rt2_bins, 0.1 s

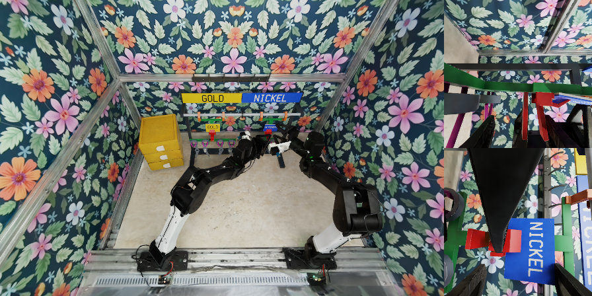R 481 -201 277, 81 59 -4, 1 5 100, 71. L 467 -164 231, 64 -77 0, -1 -1 100, 49. Camera -117 68 886, 63 -1 -77, -1 -100 0

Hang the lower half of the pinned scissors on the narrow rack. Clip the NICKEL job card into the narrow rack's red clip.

0 128 128 128 129 128 128 48 128 128 128 128 128 128 112
